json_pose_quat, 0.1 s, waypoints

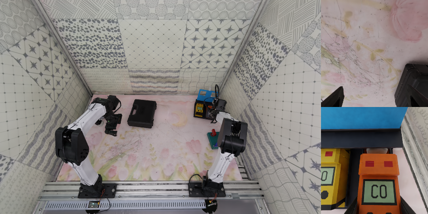R 488 -440 58, 61 -15 -77, -24 -97 0, 52. L 326 235 122, -3 -6 -100, 100 -8 -2, 92. Camera -106 -40 878, 63 -1 -78, -1 -100 1
{"right": {"position": [0.488, -0.440, 0.058], "rotation": [0.041, 0.935, -0.112, 0.333], "gripper": 0.052}, "left": {"position": [0.326, 0.235, 0.122], "rotation": [0.013, 0.735, 0.678, -0.029], "gripper": 0.092}}

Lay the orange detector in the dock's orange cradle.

{"right": {"position": [0.491, -0.440, 0.050], "rotation": [0.040, 0.936, -0.101, 0.335], "gripper": 0.040}, "left": {"rotation": [0.012, 0.736, 0.676, -0.027]}}
